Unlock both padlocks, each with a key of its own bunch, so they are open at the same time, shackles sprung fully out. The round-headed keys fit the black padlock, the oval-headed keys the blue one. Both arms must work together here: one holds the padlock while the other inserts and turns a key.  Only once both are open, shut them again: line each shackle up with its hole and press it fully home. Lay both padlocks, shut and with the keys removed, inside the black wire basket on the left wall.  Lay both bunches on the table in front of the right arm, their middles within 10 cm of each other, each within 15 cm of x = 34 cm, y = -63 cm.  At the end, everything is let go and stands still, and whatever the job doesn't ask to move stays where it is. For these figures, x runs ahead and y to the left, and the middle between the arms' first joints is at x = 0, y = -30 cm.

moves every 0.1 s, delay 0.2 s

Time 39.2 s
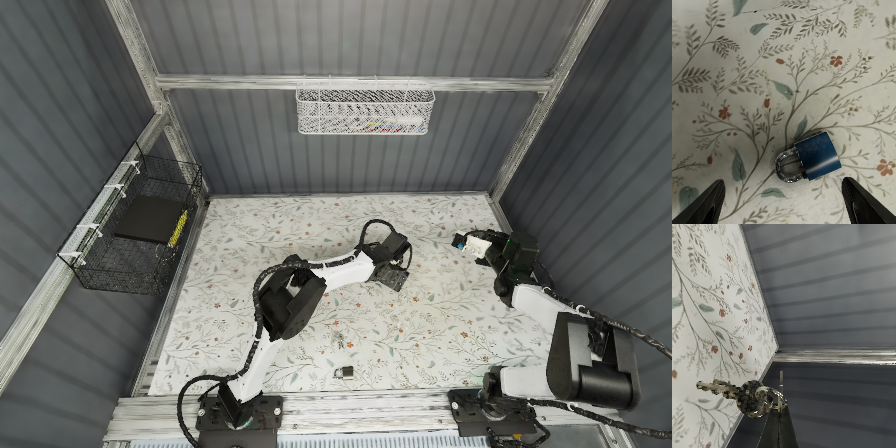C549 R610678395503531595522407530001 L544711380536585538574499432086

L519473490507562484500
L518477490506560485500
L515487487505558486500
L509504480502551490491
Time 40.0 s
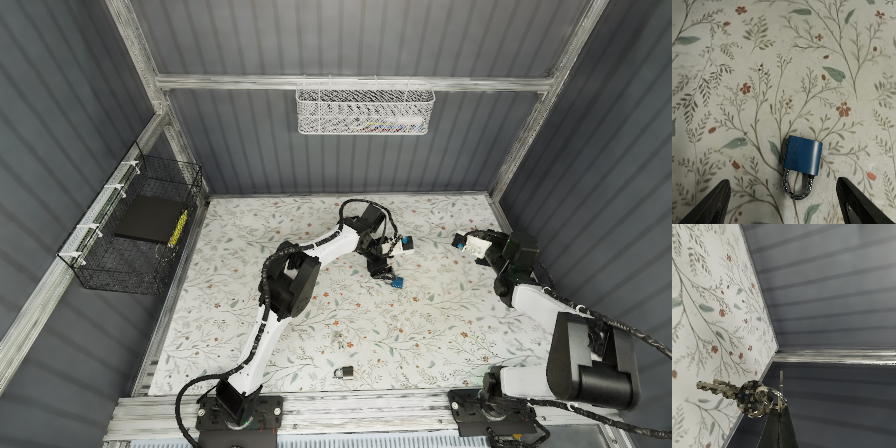C549 R610678395503531595522407530001 L549711381564577492489499401066

L503504490498510492500
L503500492497507493500
L503499492497506493500
L503498493497505493500
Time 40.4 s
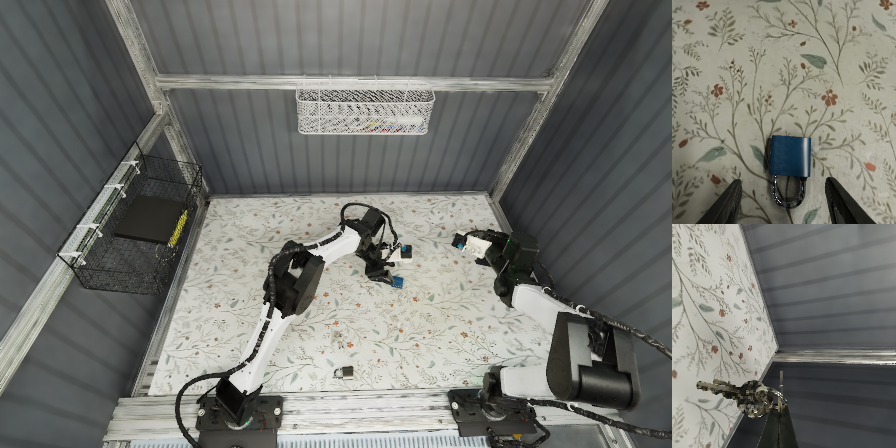C549 R610678395503531595522407530001 L549713379564576488482500402062

L503498493496505493500
L503498493496504494500
L503498493496504494500
L502498494497504494500
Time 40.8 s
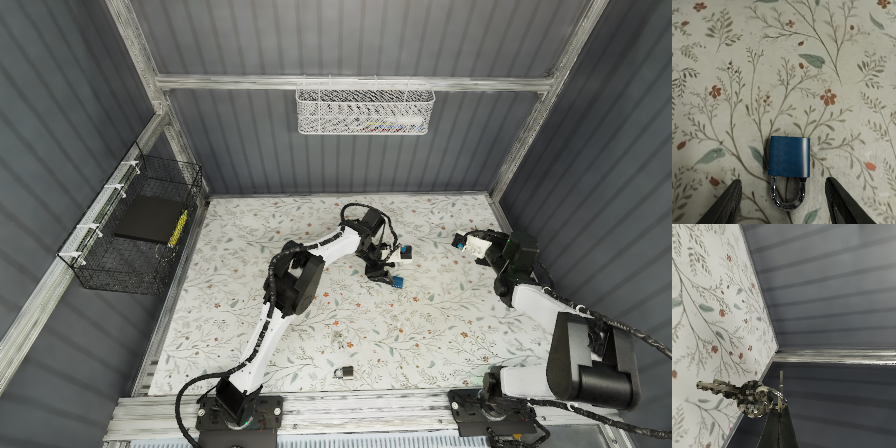C549 R610678395503531595522407530001 L549713379564576487481500402062

L502498495497503495500
L502499496498502497500
L502500497
L501500498
